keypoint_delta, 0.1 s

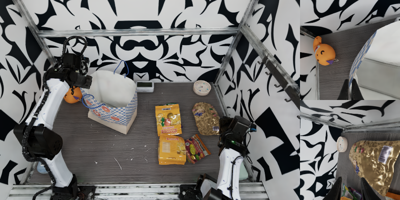R 378 694 416, 26 51 82, 18 81 -56, 32. L -343 605 601, -8 77 63, 97 20 -13, 4. Camera 889, 0 78 62, 100 0 0

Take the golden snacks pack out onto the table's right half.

R500500500499496503501504497 L495507491502500498510505496
